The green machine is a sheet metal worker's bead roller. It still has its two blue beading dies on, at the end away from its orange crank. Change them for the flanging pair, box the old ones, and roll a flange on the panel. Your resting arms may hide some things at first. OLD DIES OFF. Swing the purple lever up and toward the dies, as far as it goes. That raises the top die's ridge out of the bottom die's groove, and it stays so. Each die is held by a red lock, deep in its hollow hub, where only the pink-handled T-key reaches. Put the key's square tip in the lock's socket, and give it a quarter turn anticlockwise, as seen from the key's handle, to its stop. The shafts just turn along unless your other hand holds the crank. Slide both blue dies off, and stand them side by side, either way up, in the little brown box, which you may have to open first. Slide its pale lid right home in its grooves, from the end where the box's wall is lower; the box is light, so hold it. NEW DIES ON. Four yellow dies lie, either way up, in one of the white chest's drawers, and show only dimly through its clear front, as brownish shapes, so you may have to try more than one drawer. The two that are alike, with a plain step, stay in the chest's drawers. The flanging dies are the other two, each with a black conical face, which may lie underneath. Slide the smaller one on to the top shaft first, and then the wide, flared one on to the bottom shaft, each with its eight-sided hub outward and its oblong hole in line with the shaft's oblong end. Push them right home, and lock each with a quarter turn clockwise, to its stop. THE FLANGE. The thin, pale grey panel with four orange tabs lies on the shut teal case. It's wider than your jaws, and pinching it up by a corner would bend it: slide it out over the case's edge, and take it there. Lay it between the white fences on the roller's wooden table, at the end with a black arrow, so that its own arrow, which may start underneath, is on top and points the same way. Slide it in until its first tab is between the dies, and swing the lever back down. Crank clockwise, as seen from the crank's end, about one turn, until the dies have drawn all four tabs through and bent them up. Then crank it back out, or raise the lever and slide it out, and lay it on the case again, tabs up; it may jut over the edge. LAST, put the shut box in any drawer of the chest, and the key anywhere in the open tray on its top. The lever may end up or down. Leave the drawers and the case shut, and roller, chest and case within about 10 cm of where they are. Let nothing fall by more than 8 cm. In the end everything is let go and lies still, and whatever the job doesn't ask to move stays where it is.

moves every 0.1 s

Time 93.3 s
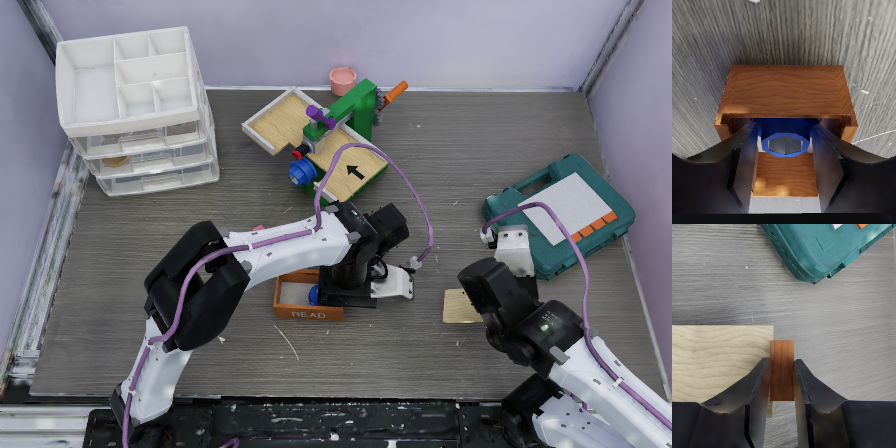C560 R576716337534561572591461489017 L497739346501600502493502400040

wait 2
L500490499
L500481499
L499464500500499498500
L498447504502499497500
L494447514509497491500
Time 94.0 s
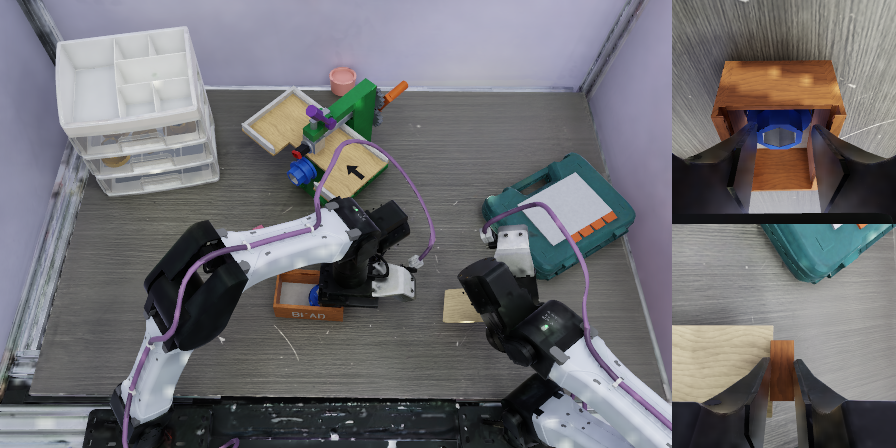C560 R576716337534561572591461489017 L498735345503600499493499400040

L488451522514495485500
L482461527518493480506
L482469535520492478506
L487475542522491476505
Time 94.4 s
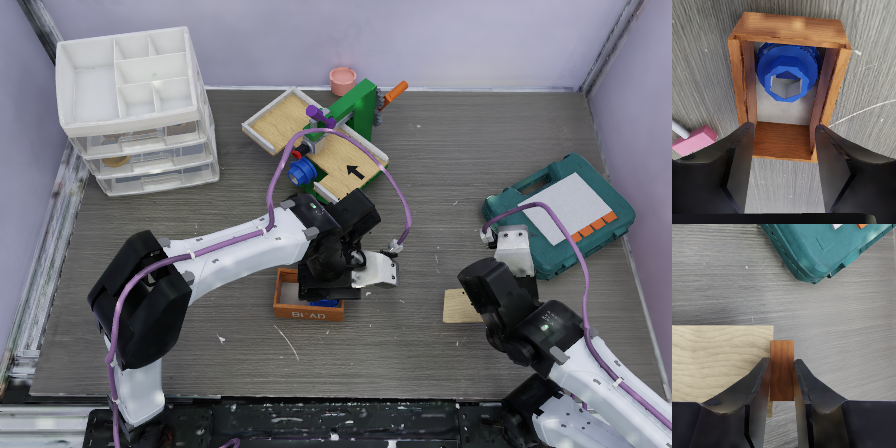C560 R576716337534561572591461489017 L491728346517598508500508400046

L493476545523492475500
L495475545524493475500
L496472546525493474500
L496470547526493474500
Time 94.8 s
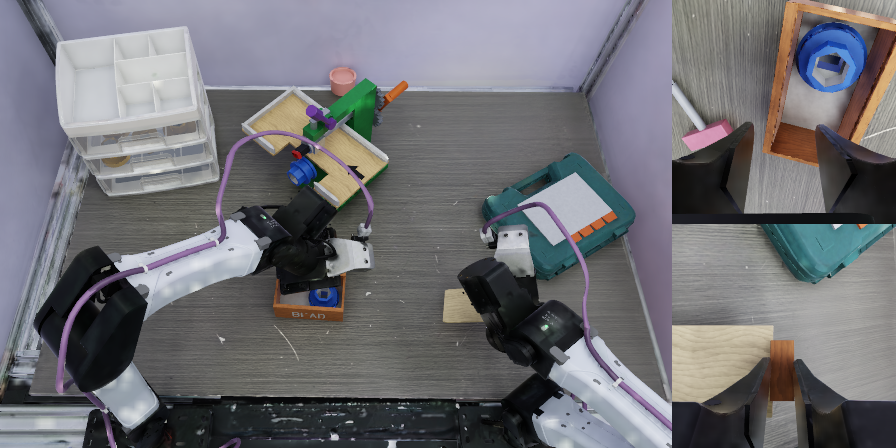C560 R576716337534561572591461489017 L486728353535591523512520403046

L496468547527493474500
L496467548527493474500
L496465548527493474500
L495463548528493474500
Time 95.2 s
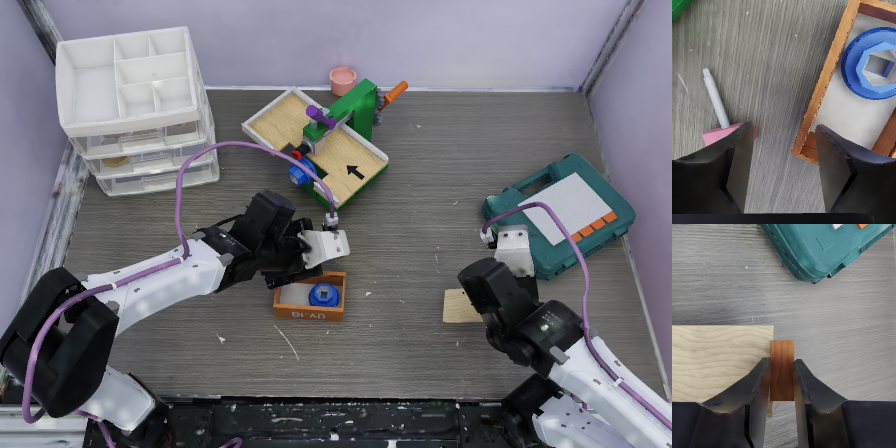C560 R576716337534561572591461489017 L482728360550577539524531408046

L494461548528493473500
L493459548529492473500
L492458548529491473500
L492456547529491473500
